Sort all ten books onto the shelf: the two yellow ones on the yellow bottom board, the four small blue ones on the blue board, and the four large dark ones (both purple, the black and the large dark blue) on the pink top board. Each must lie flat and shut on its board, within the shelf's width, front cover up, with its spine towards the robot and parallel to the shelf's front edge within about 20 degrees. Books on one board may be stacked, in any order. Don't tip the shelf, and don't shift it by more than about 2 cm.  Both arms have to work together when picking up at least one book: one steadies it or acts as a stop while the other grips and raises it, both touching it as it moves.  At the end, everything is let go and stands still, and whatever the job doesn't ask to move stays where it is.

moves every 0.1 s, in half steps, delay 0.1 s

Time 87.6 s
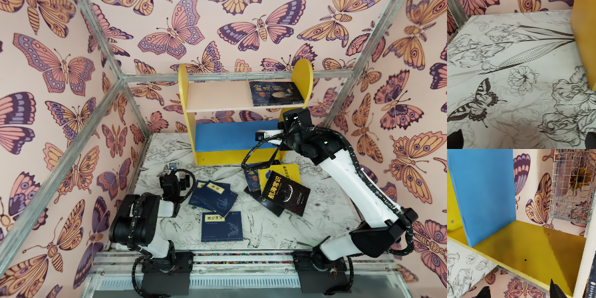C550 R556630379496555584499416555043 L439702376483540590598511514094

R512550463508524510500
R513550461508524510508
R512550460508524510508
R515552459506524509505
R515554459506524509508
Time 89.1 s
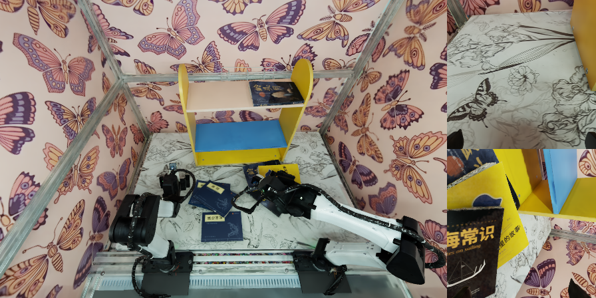C550 R559673348518555581527418550072 L439702376483540590598511514094

R529572452499526497500
R528556464499522494500
R531548470500520493500
R529538474500518493500
R527540473499516490500
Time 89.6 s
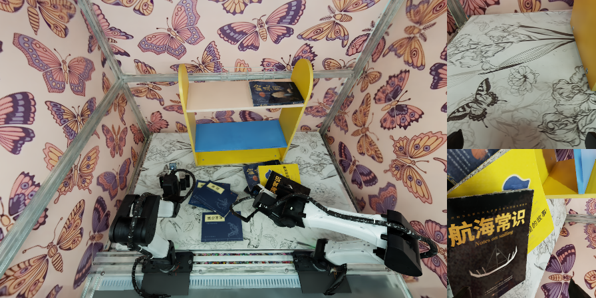C550 R560684341524557579536419547072 L439702376483540590598511514094

R528536475499512487500
R528530480499510487500
R528524483500510486500
R525520483498508484500
R526520486499508483500
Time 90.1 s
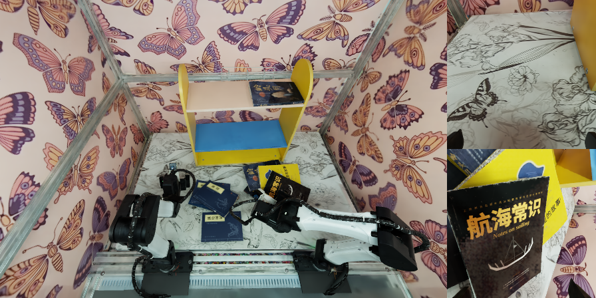C550 R560689337527557577541421545072 L439702376483540590598511514094

R527520484499506483500
R529518485498506482500
R527512489498504482500
R526508493498504482500
R525506495498502482500
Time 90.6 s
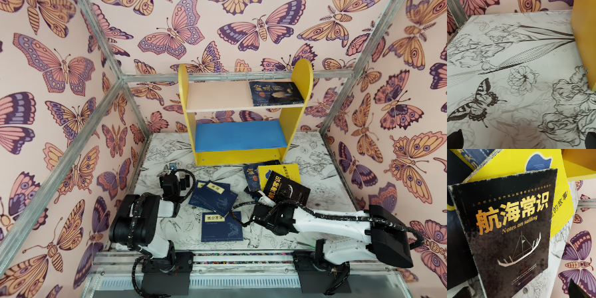C550 R560692335528558577544421543072 L439702376483540590598511514094

R525506495499500480500
R525504495497500479500
R525504495499500480500
R519502496498500482500
R516500498499500487500
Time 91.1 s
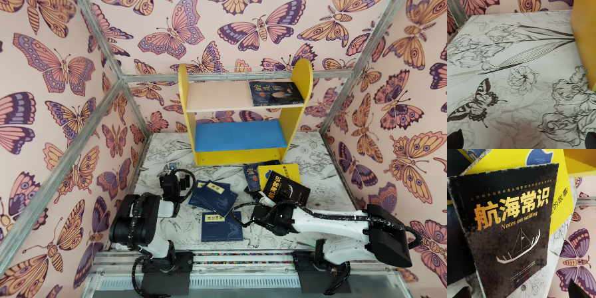C550 R562693335530557576542420544072 L439702376483540590598511514094

R508500498500500493500
R506498499
hold
hold
hold
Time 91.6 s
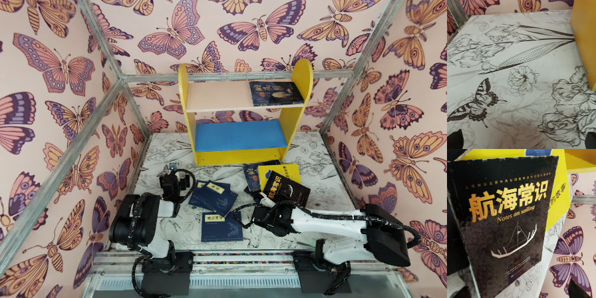C550 R564693334534556576537418544072 L439702376483540590598511514094

hold
R482514510498514492500
R465528518495526482500
R453540524494534477494
R456542526498536482494
R484546518501528491500
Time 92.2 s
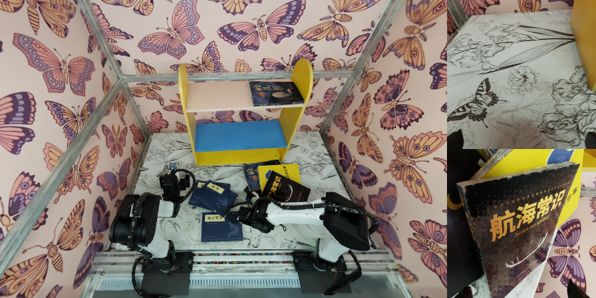C550 R558698337546554571531416544070 L439702376483540590598511514094

R503558514501518496500
R517552511498512499500
R514546512499508502500
R507532512501506503500
R503524509
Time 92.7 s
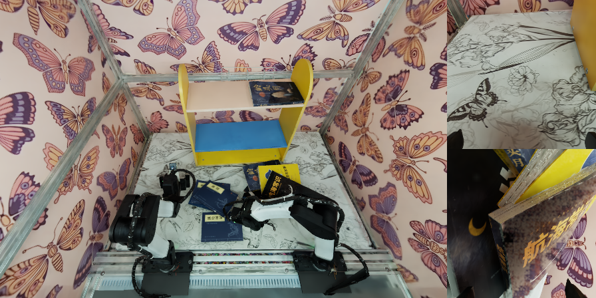C550 R556708340555551566532414540067 L439702376483540590598511514094

R508514517
R515508524
R522508531
R523506534
R520504535493500503500
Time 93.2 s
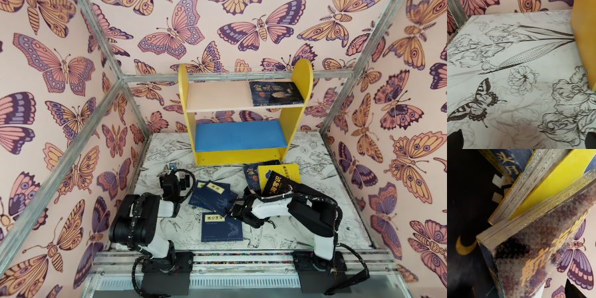C550 R558709343557548567531413537066 L439702376483540590598511514094

R516504534492500505500
R509504527492500505500
R502504518494500506500
R499504509494500506500
R498504506496500507500
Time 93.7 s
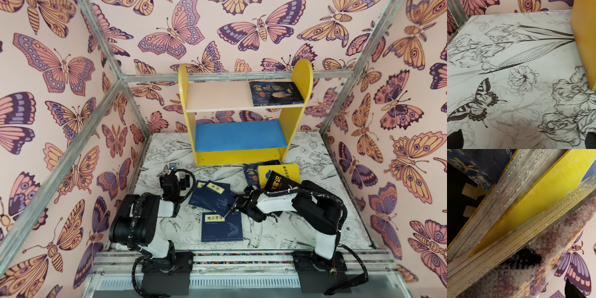C550 R561709348557549566530413538066 L439702376483540590598511514094

R499504504496500507500
R501504503496502507500
R501504503496502507500
R498504499496502507460
R497504498495502504460
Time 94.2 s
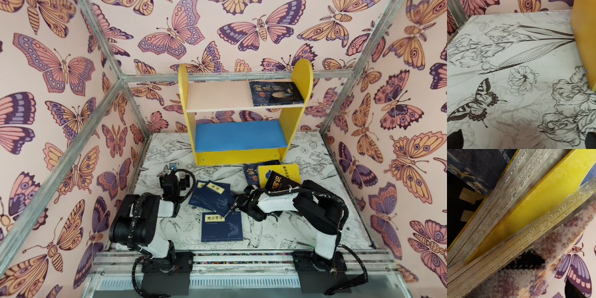C550 R561710349556550566531413539057 L439702376483540590598511514094

R498498496499500502460
R495510492493502503469
R492522487487502508474
R488536482482504512478
R481520474485506512479
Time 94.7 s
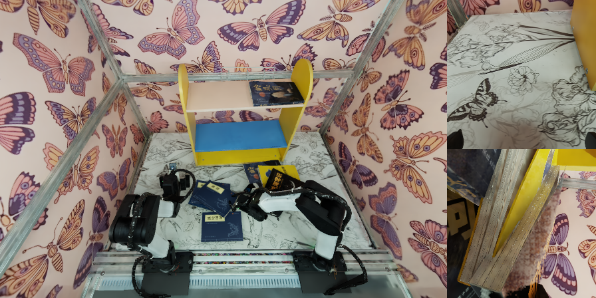C550 R563704351558541570525409533022 L439702376483540590598511514094

R476502468492506509479
R475484465496508507490
R475476462499506504481
R484470470501508503483
R493464478502510501485
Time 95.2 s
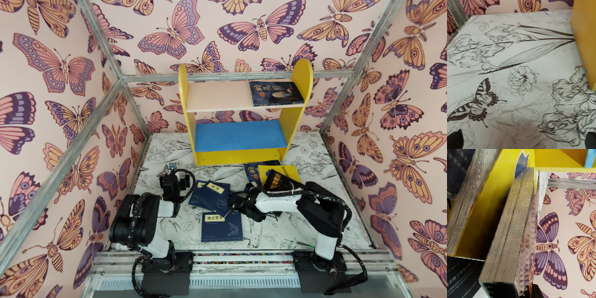C550 R560697349558537572524407528015 L439702376483540590598511514094

R498452484503510499486
R501434491505508496487
R503414492507504490490
R502398494508502488490
R504414493506498487490
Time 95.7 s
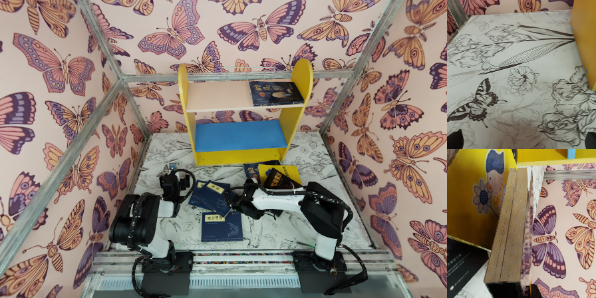C550 R558689348561538569530408524014 L439702376483540590598511514094

R506436494504496486490
R508456495503496488490
R504464498503494488490
R500466500504494491490
R498468499504494491490
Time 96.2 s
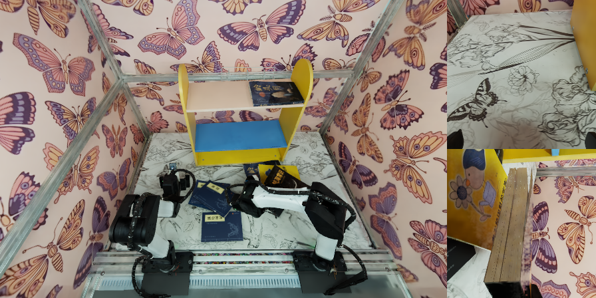C550 R559684347563537568529407523014 L439702376483540590598511514094

R497470501505494492490
R499474502504494493490
R501482503504496493490
R502488504
R501494503
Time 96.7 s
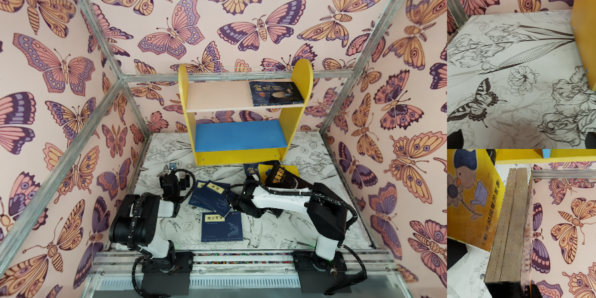C550 R559680347563534570526406523014 L439702376483540590598511514094

R499500502
hold
R499504502
R497504501
R497504501
R499504502
R500504500
R500504500
R500504500
R500504500
R500504500
R500504500
R500504500
R500504500
R486460510501492498490
R472414520503482495490
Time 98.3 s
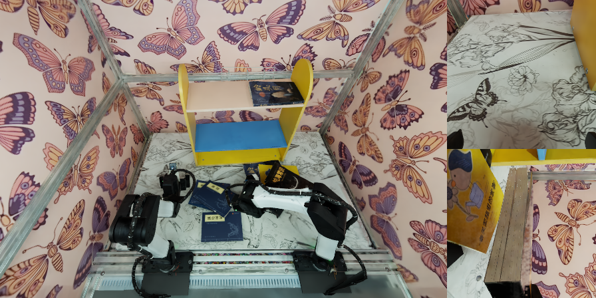C550 R559679347562533571525406522014 L439702376483540590598511514094

R463372528505474492490
R464344529509470487490
R468336527509468482490
R468340527509468479490
R467344529508468477490
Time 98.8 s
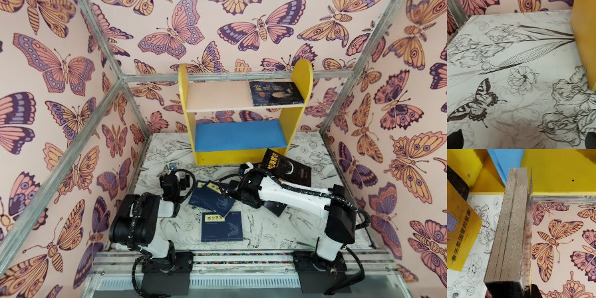C550 R551658353552530580522405522014 L439702376483540590598511514094

R463342531510468480490
R459338533514468485490
R458334535518468488490
R455328535520470491490
R452322538520472494490
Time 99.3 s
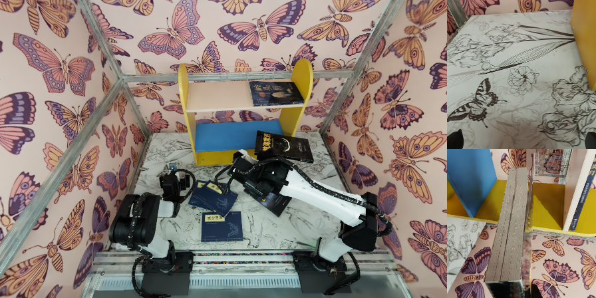C550 R543633358536524590504403524014 L439702376483540590598511514094

R466362530518482502490
R469362530518480505490
R465364532516476505490
R460352543516472508490
R456348553517470514490
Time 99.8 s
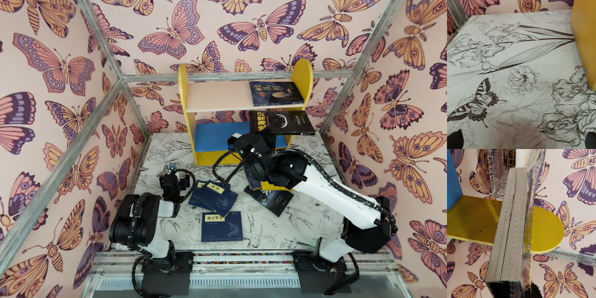C550 R537609363526515595493402517014 L439702376483540590598511514094

R466402571514474512490
R475454586511478509490
R480488597508480510490
R480496599508480513490
R477494597511478517490
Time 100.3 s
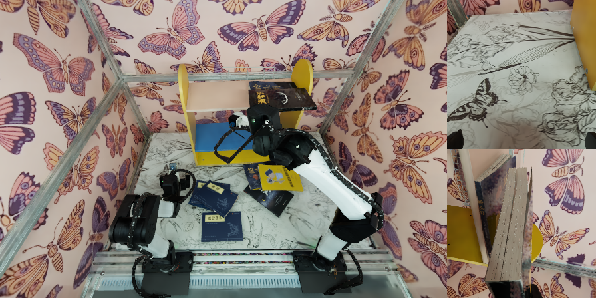C550 R538599376523514596490402516014 L439702376483540590598511514094

R478488596516478520490
R475476567516480523490
R476478566519480522490
R480482568521482523490
R481478562522482524490
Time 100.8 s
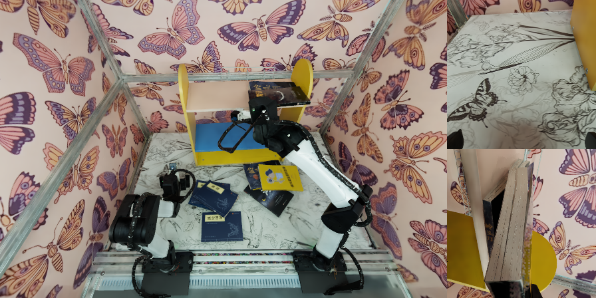C550 R540606391521518596489403520014 L439702376483540590598511514094

R486490562520484520490
R482500553518484519490
R480506549516484515490
R479512539514484512490
R480516530509484508490
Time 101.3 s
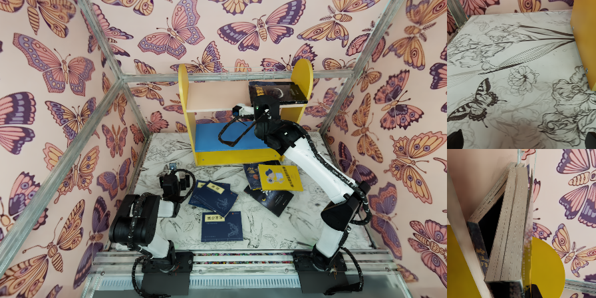C550 R542609399520513597496401515014 L439702376483540590598511514094

R480518523507484504490
R482516517503484502490
R481516514500484500521
R482518517497484498521
R482518517494484498539
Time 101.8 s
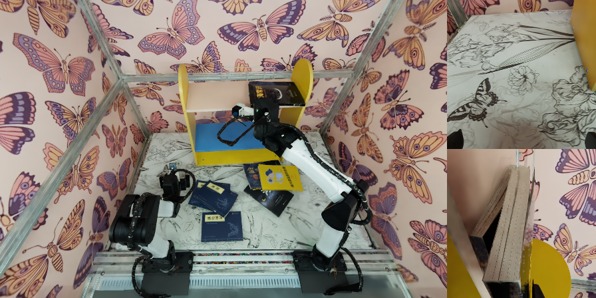C550 R541612401520512597498401513025 L439702376483540590598511514094

R481500518499484504523
R478496519502484508533
R477488521502484511522
R475482520505484515527
R475478520506484516516
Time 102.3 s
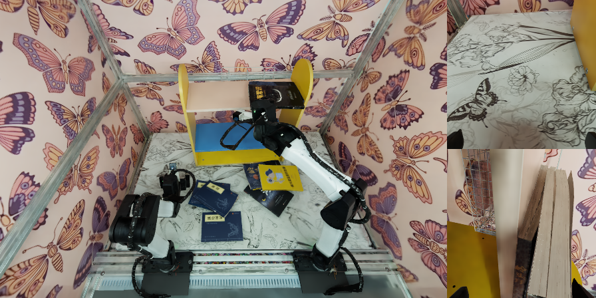C550 R542617401521519596491403521080 L439702376483540590598511514094

R476478518508486517508
R477480516508486517500
R477478516510486518500
R477476516511486517500
R477474516512486518500
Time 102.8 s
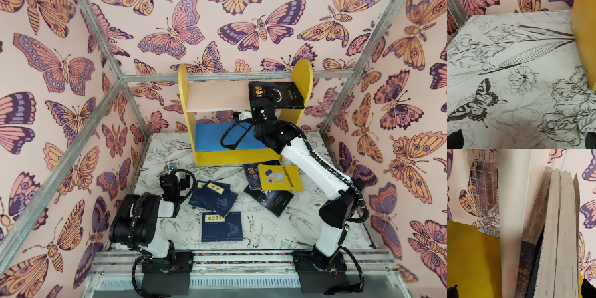C550 R542618402520521596491403523091 L439702376483540590598511514094

R477472516512486518500
R479474515512488518500
R481474511512490515500
R484476506511492512500
R490482505509494508500
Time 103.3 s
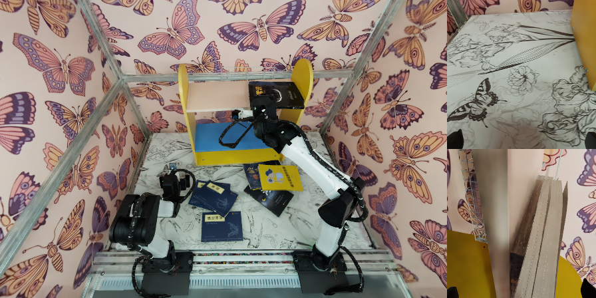C550 R540617403515520597495402521091 L439702376483540590598511514094

R496488502506498506500
R500494500
hold
hold
hold
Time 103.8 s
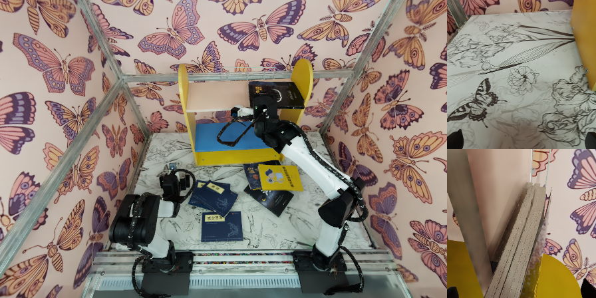C550 R539614404512517598498402518091 L439702376483540590598511514094

R502504497
R502506494
R503514485
R503522473
R505520456
R513496437
R513472422507502504500
R514462416508502505500
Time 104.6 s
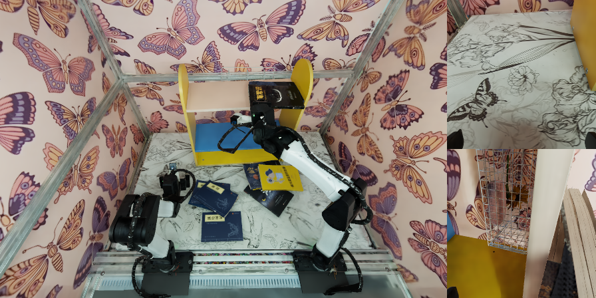C550 R539622401513521597495402522091 L439702376483540590598511514094

R514470431507504504500
R513482447504504501500
R522490467
R531494478
R544486481498504499490
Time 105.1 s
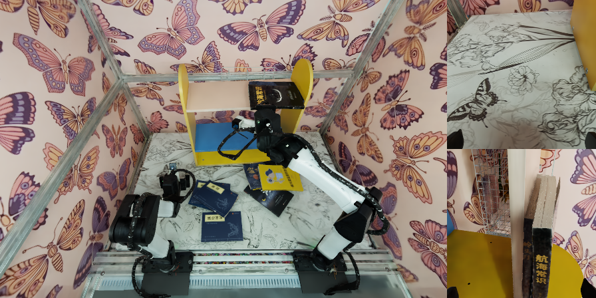C550 R540618392512518598497402518091 L439702376483540590598511514094

R548480481498502499490
R550480482498502499494
R538488482
R528496483496498495492
R523502484493496493492
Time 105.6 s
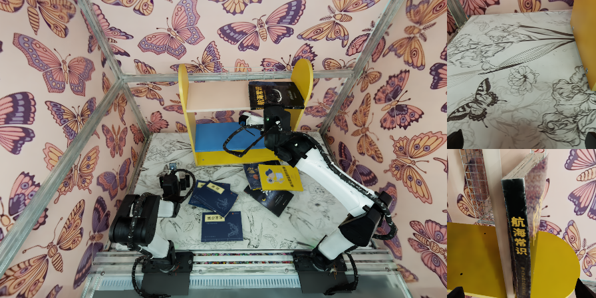C550 R546613391514516598500401516080 L439702376483540590598511514094

R524506485493498493495
R527504484493498493500
R526500481493498493500
R526500481493498493500
R521502483493498493476
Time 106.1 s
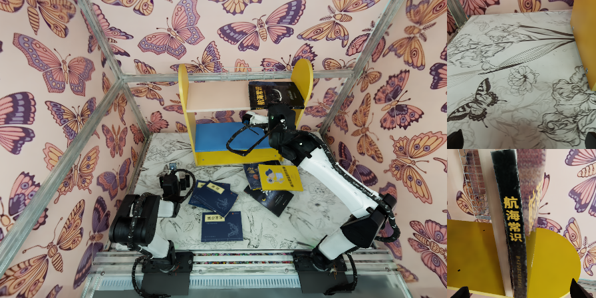C550 R549613391514517598500401517074 L439702376483540590598511514094

R515502484494498494476
R511502483494498494488
R511500483496498495500
R511500483496498495500
R511498483496498495500
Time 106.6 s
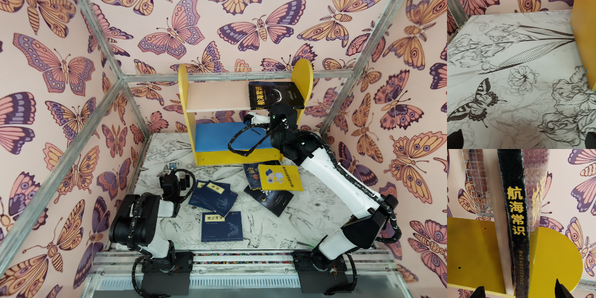C550 R550613391514518597500402518051 L439702376483540590598511514094

R510500485496498495476
R507504490496500495476
R502510497498500496488
R499514502
R498510503
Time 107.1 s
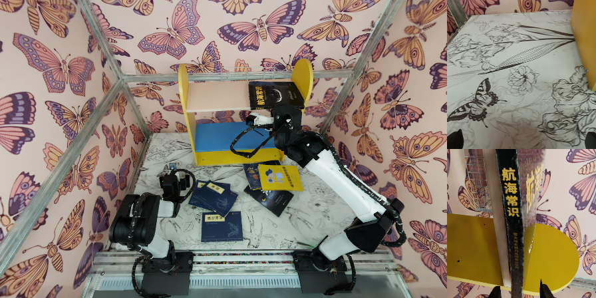C550 R552612388513519597498402519028 L439702376483540590598511514094

hold
R499494502502500501479
R499494502502500501479
R499494502502500501490
R499494502
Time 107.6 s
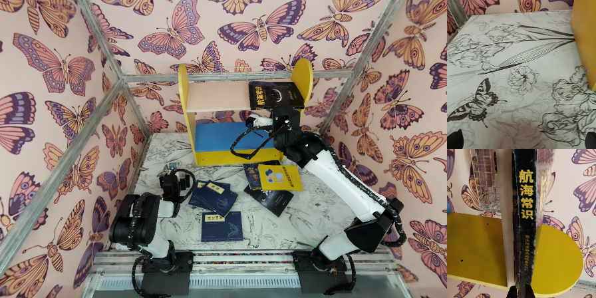C550 R552614389513520597497402520005 L439702376483540590598511514094

R499494502
R499494502
R499494502
R499494502
R499494502
R499496502
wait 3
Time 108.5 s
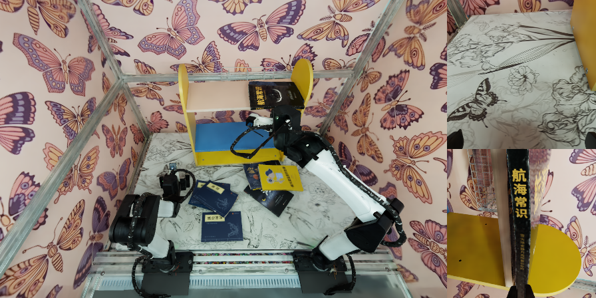C550 R552613389513519597497402520005 L439702376483540590598511514094

R498502513
R498502525
R496502531
R494506534
R491506532
R492504531
R492504531
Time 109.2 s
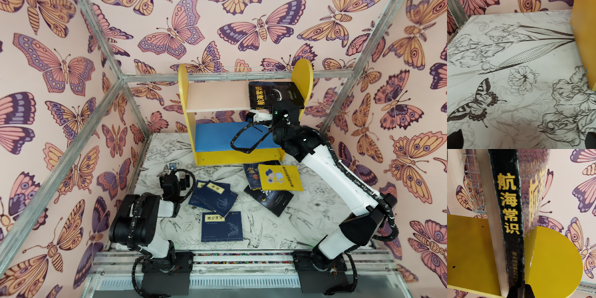C550 R552612394514519597498402520005 L439702376483540590598511514094

R494506532
R493506533
R493508533
R493508533
R493508533
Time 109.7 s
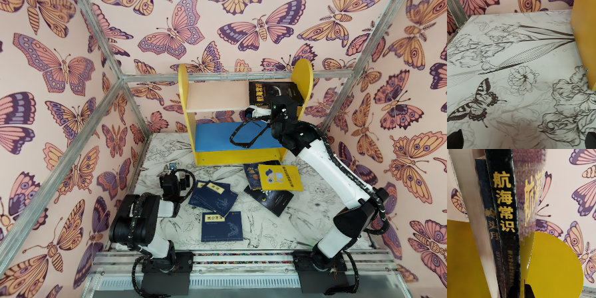C550 R552612399514519597498402519005 L439702376483540590598511514094

R495508530
R494510524
R495512516
R495512511
R497512479
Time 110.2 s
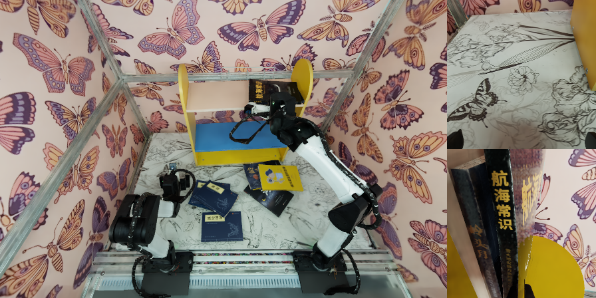C550 R551611403514518597498402519005 L439702376483540590598511514094

R498510456
R500510445
R504496436
R505484437
R507490442
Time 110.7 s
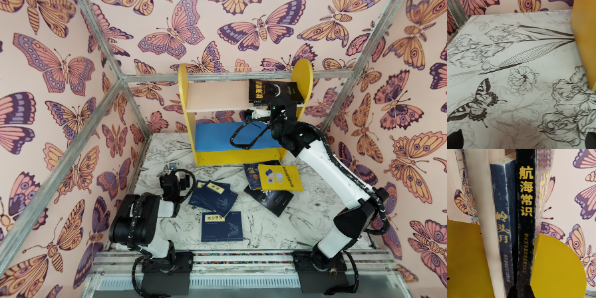C550 R551613398513519597497402520005 L439702376483540590598511514094

R507500452
R507510459
R506514466
R505514467
R504512464
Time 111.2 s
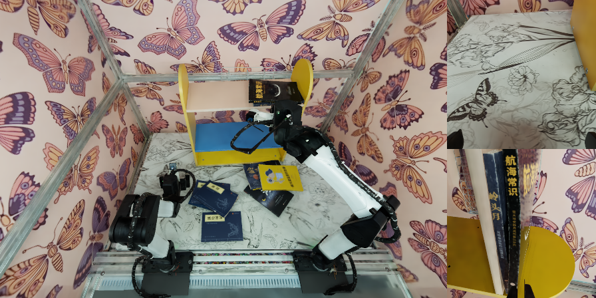C550 R552610392513517598497402518005 L439702376483540590598511514094

R504512464
R505512467
R508512474
R506516480
R504518483494502498500
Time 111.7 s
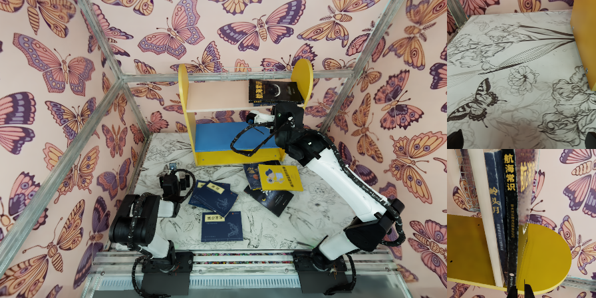C550 R552609388513517598498402517005 L439702376483540590598511514094

R504520483494502498500
R504518483
R503514488
R503506492
R502502497
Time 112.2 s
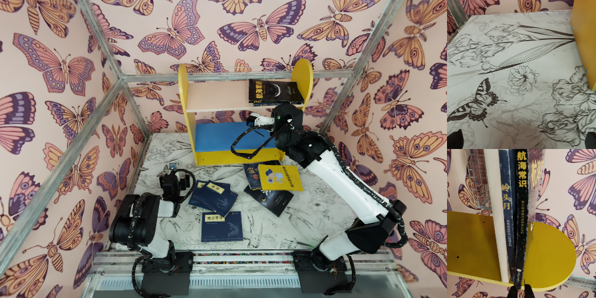C550 R552611387513519597497402520005 L439702376483540590598511514094

hold
hold
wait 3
R505526489499498502509
R513554477496496502509
R516570468495496504505
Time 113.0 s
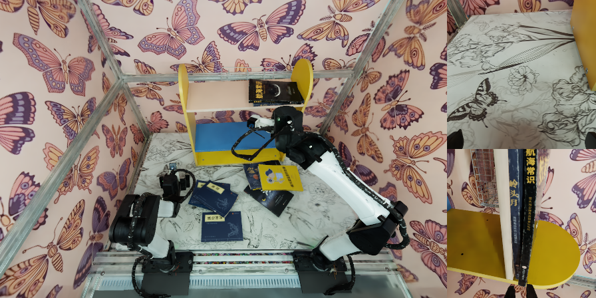C550 R553614385514521597496403522010 L439702376483540590598511514094

R514562468499494509510
R509554472501492513510
R505556474500492514505
R504558476500492514510
R504560476498492513509
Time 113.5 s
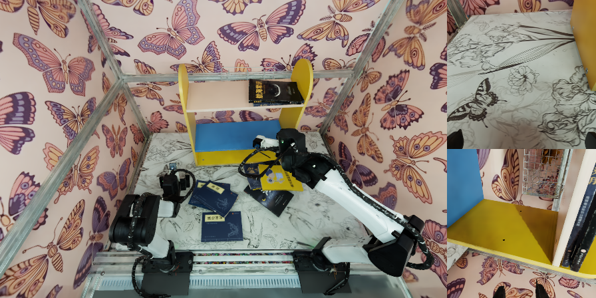C550 R559632376513528595496404529024 L439702376483540590598511514094

R505562474500490512505
R506562476500490512510
R506562476498490513510
R505560477498492513505
R504562479498492513510
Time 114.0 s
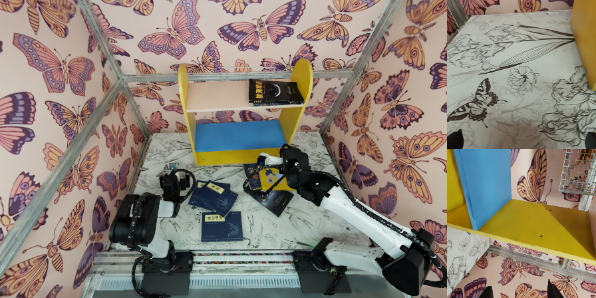C550 R563648368509534594497406534040 L439702376483540590598511514094

R505564477500492512510
R507566478498492511505
R507564478498492511507
R507564478497494512507
R509566479497494512500
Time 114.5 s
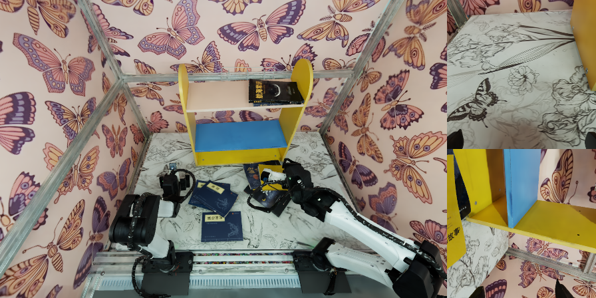C550 R566664361505539592497408539053 L439702376483540590598511514094

R510566478497494512500
R511566479498494511500
R509560479498494511500
R502540489499496509500
R499530494499496509500
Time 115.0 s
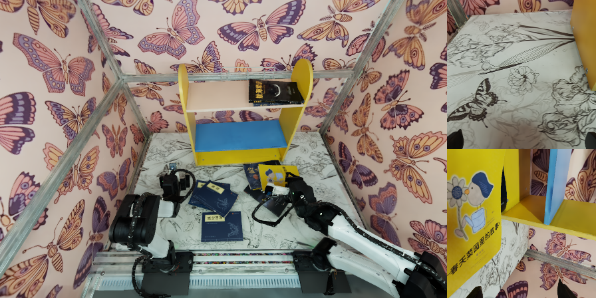C550 R570680354502544590499410544055 L439702376483540590598511514094

R499524497501496510500
R501528496500496507500
R501526496500496507500
R498518499500498507500
R499514502500498507500
